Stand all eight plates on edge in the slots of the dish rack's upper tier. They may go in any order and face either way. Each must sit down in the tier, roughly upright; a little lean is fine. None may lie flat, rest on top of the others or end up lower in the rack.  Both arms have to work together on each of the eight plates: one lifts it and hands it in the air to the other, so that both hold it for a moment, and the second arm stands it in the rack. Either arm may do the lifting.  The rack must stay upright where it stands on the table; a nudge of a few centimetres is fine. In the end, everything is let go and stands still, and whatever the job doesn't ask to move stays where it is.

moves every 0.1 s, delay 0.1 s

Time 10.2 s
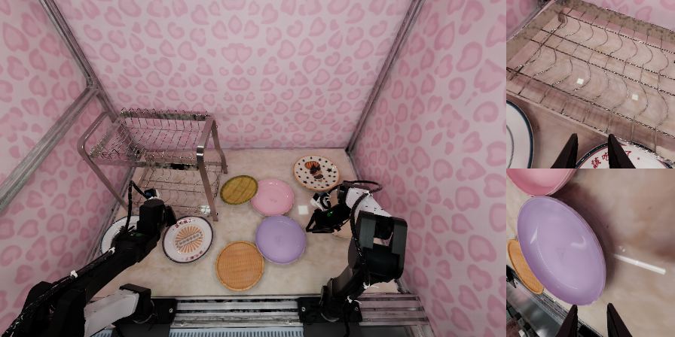C550 R552704345445583495583555507025 L413696364486559579596487527031

R502507507501492500500
R501504504501494500500
R499504502500494500500
R499505502500494501500
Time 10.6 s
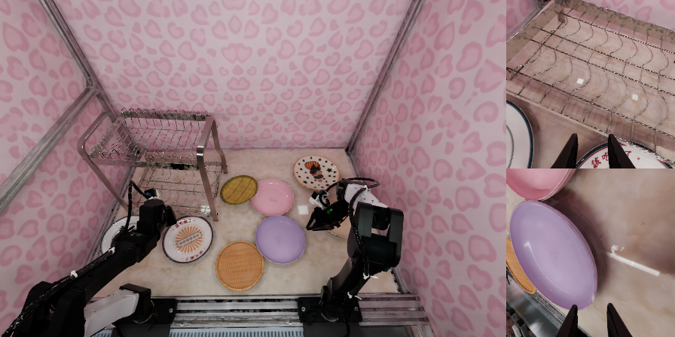C550 R553706348445583492583555511025 L413696364486559579596487527031

R498506504500494501500
R498507503499494501500
R497504501500495500500
R498502499500496500500
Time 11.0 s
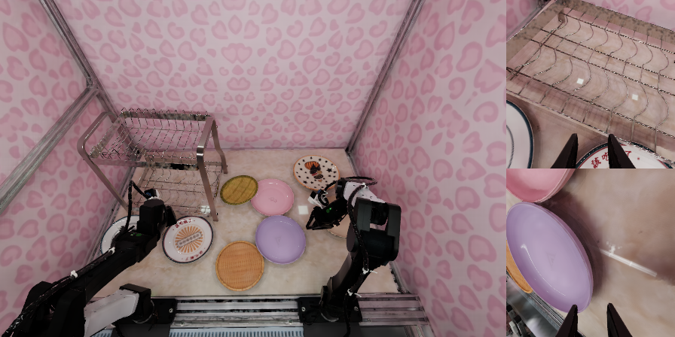C550 R554708350445583489582556515025 L413696364486559579595487527031

R498500497
R498500498
R498500498
R498500498
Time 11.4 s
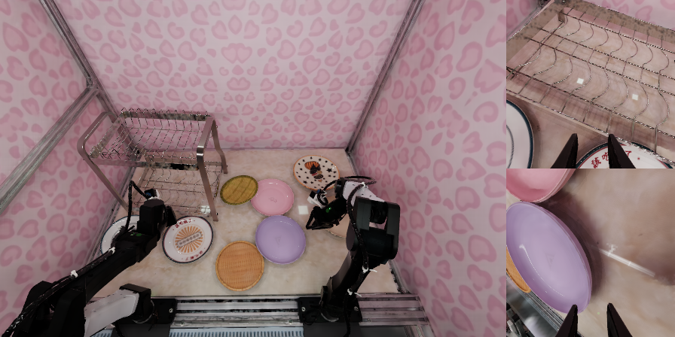C550 R554709350446583489582555516025 L413696364486559579595487527031

R498500498
R498500498
hold
hold
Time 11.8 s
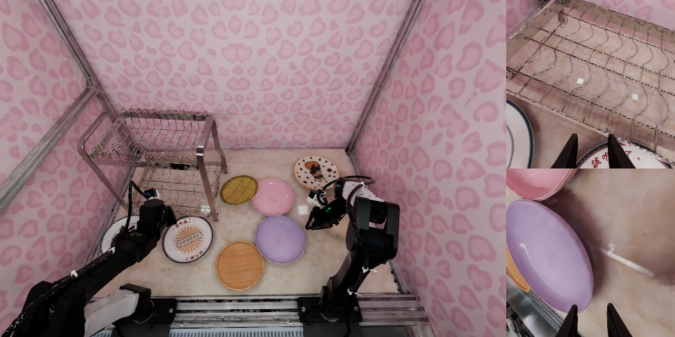C550 R553709349446583488581555517025 L413696364486559579595487527031

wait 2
R498499502500497501500
R497498505500494501500
R493497512501487502500
R490495515501481502500
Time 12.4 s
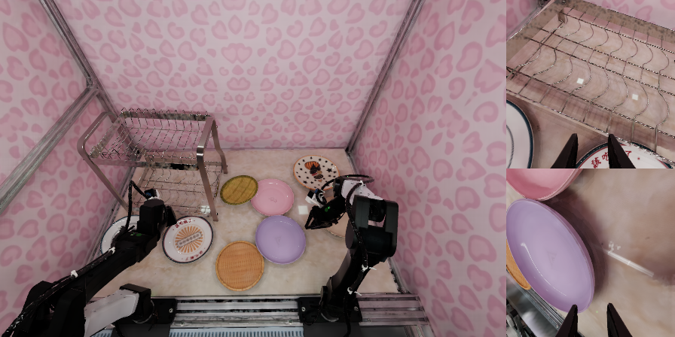C550 R553708351446583486580556520025 L413696364486559579595487527031

R489494516501477502500
R488493513500475502500
R490493510499475503500
R490493508499474503500
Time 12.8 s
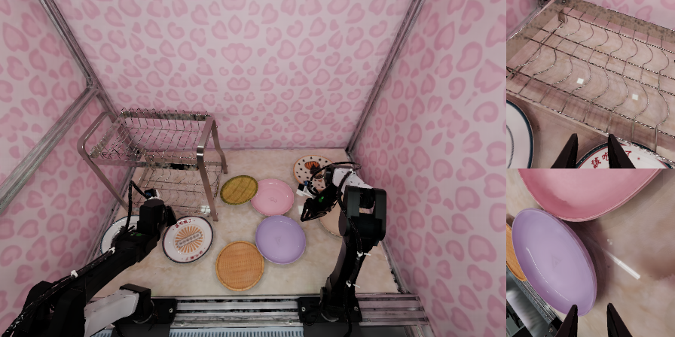C550 R549707358448583478574556537025 L413696364486559579595487527031

R492496504498477503500
R493499500498479502500
R497504495497486502500
R499507493497491501500
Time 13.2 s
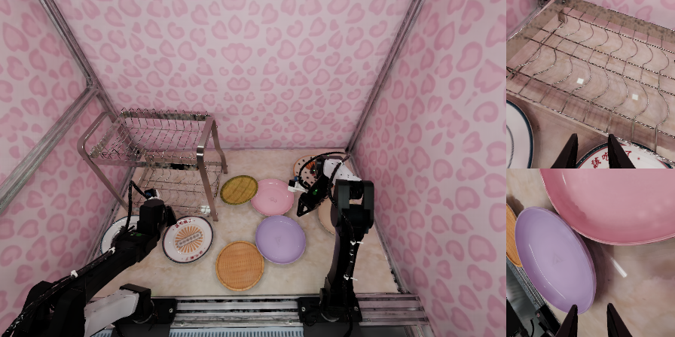C550 R545706363454582466560557556025 L413696364486559579595487527031

R501508493497496500500
R500509495498498500500
R500508495
R499510495
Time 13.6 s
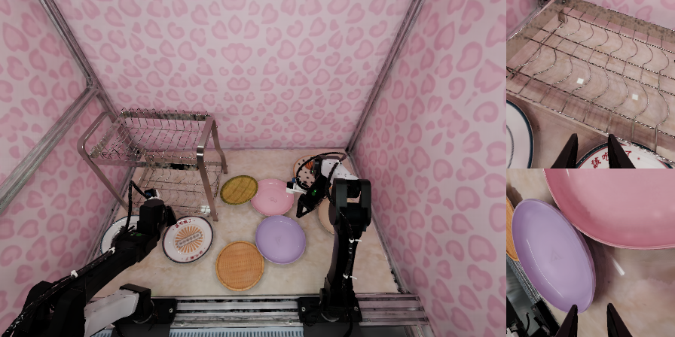C550 R545708362455581463557558558025 L413696364486559579595487527031

R499512495
R499512496
R500510497
R500507498
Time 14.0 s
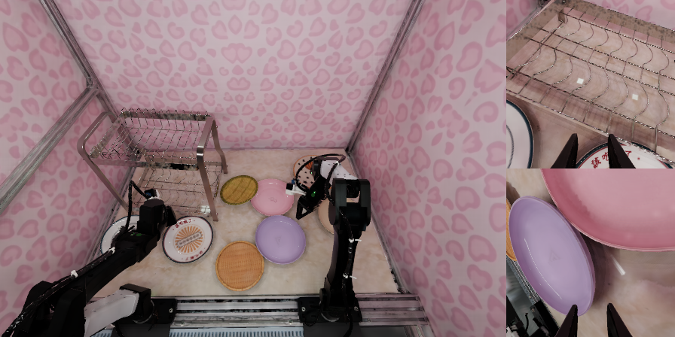C550 R545709362455581462556559558025 L413696364486559579595487527031

R500506497
R500506497
R500506497
R500504498
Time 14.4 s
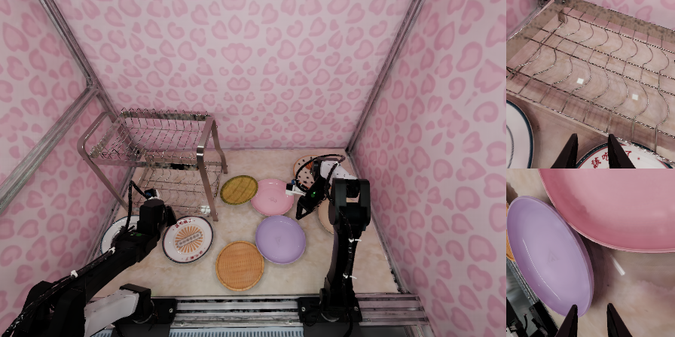C550 R545710362455581462556559558025 L413696364486559579595487527031

R500503499
hold
hold
hold
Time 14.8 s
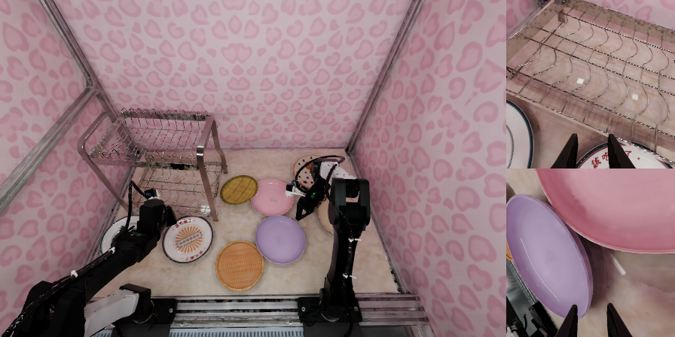C550 R545711361455581462556559558025 L413696364486559579595487527031

hold
R499502498
R498504497
R495509495
R492511495500500499500
R493508497
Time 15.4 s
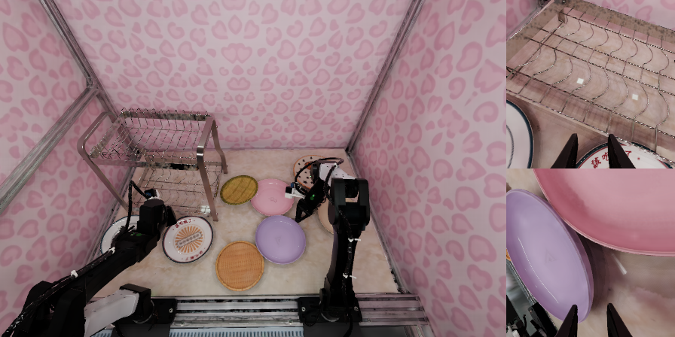C550 R544714359455580460556560557025 L413696364486559579595487527031

R494507499
R495506501
R495506500
R495503501
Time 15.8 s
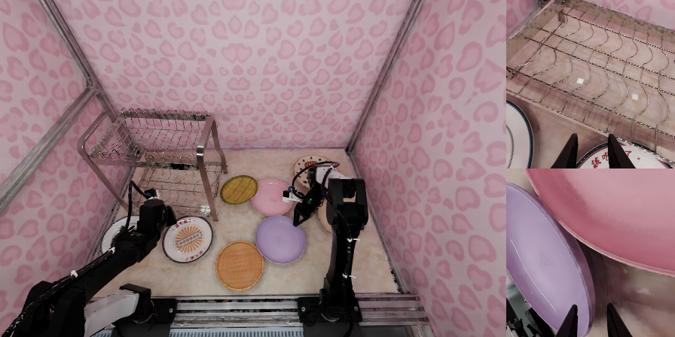C550 R543717357456580459555560558025 L413696364486559579595487527031

R495502501
R495502501
R495502501
R495500502502502501488
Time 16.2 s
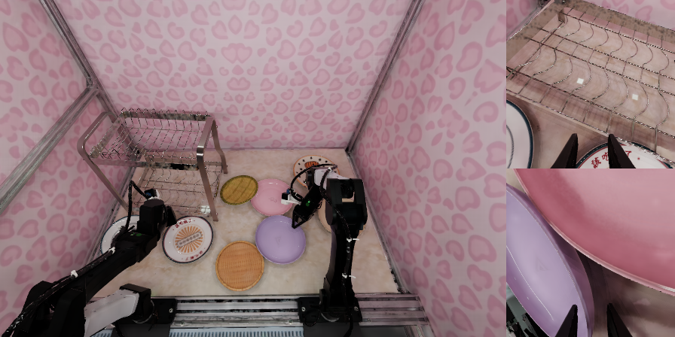C550 R542719356457580459556560558025 L413696364486559579595487527031

R496500502502502501489
R496499502502502501494
R496497503
R496497503
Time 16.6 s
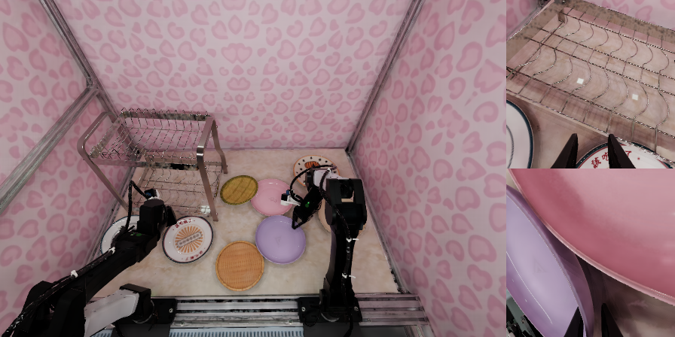C550 R541720356457580459556560558015 L413696364486559579595487527031

R496497503
R496497503502502501485
R496497503502502501485
R498497504502501500494
R499497505503501500495
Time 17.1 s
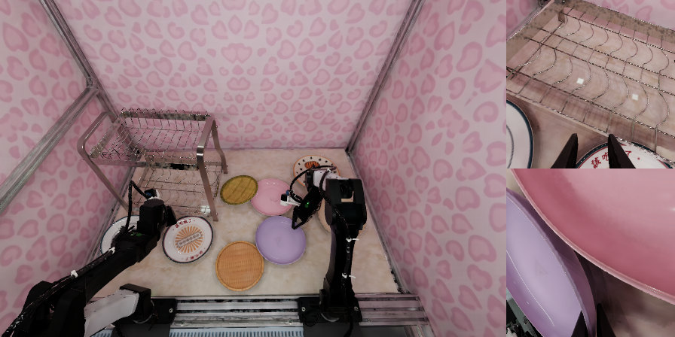C550 R541720355456580458556560557006 L413696364486559579595487527031

R499497505503501500495
R499497505
R499498505
R500498503
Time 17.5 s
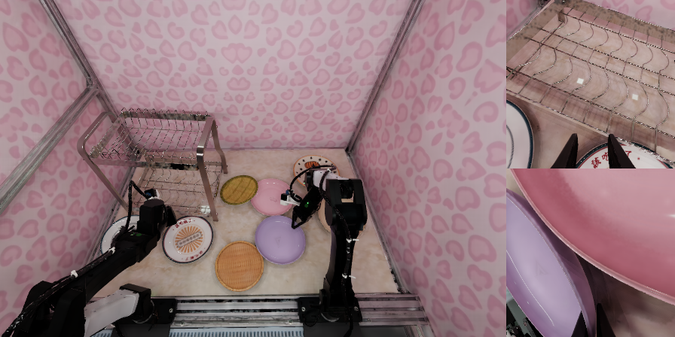C550 R540720356456580460557559557006 L413696364486559579595487527031

R500499502
R500499502
R500499502
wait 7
R500493501 L507496496499500499500
R500487501 L514493491
R500478500 L523487484497499497500
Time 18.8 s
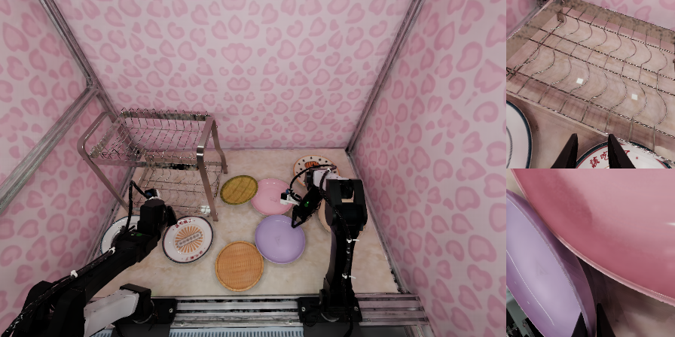C550 R540720357456581461557559558006 L415695364487559579596487526031

R500470497 L525484477495497497500
R500466492497500500495 L523484474494495497500
R500458486497500500495 L524482467491495497500
R499451483498500499495 L525480460489495496500
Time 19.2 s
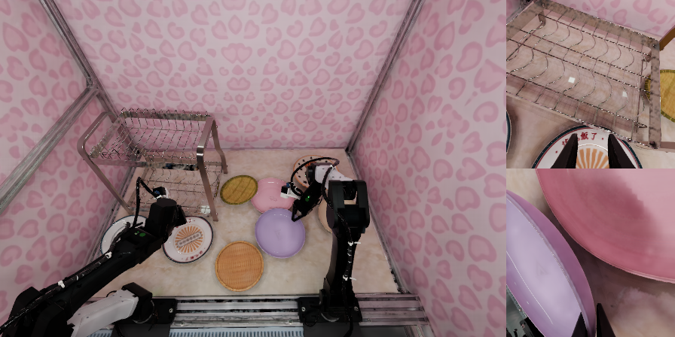C550 R540714361456584467557554562006 L426688361492559580596482522031

R490448481500503502495 L526474455488496496500
R480449480502507505495 L522471453488495496500
R467455478501512510495 L516471452487496497500
R457461477499515515495 L512472452487496498500
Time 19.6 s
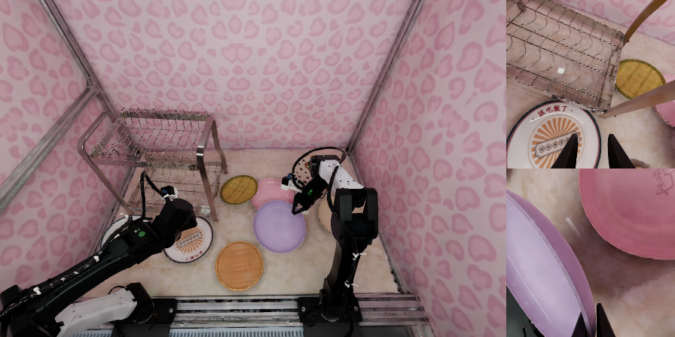C550 R537697361454586479557547567006 L443673349503564577595473519031

R453465481498518518495 L510472454487498500500
R451465488499519520495 L510471455487499500500
R453462492501520521495 L512471459487500501500
R455459496502520521495 L514471462488501501500
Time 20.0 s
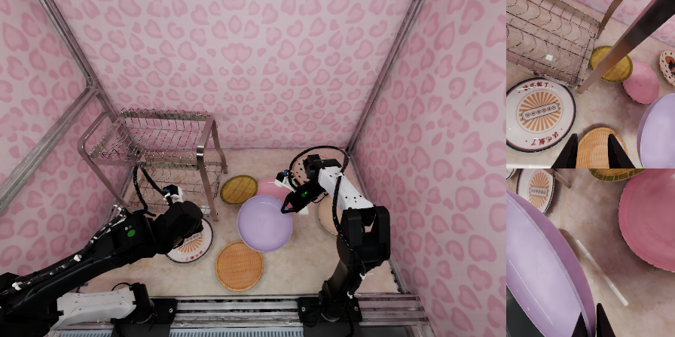C550 R524685355439579491558552563006 L455658337514569571592465516031

R463464499501517519495 L514484473489500503500
R472471503499514516495 L510497482490498504500
R480482505497511513495 L506506489491497506500
R484489504496508510495 L505508491493498505500
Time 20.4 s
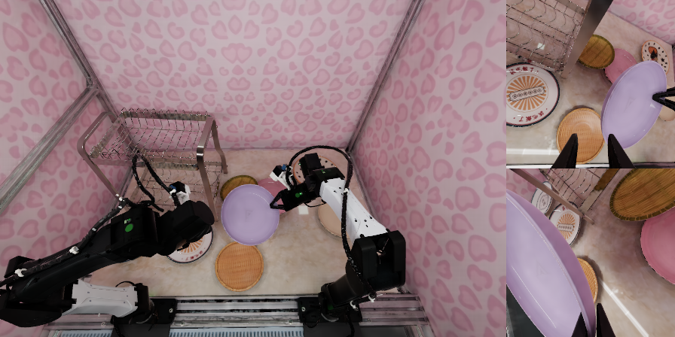C550 R514673354427568506558557558006 L464648330518573566591462517031

R486491501497506508495 L504505492494499504500
R490493500497504507495 L499505493495500504500
R492495500498503506495 L498506495496500504500
R494498500498502505495 L498509496496500505500
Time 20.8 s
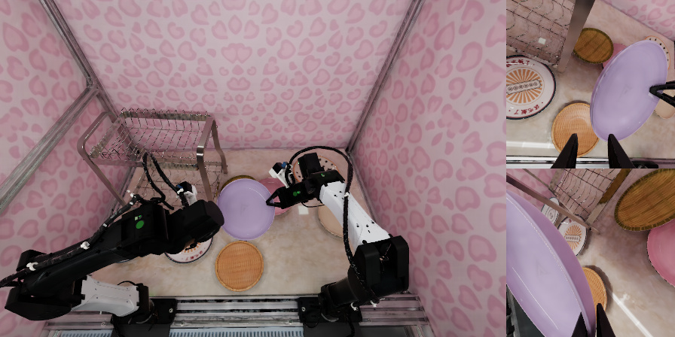C550 R511669355423564510557561555006 L468648329518575563591462519031

R495499499498502504495 L500510497497500505500
R495499499498501503495 L501510498497499505500
R494498499498501503495 L502509498497499505500
R494498499498501503495 L501507499497499504500
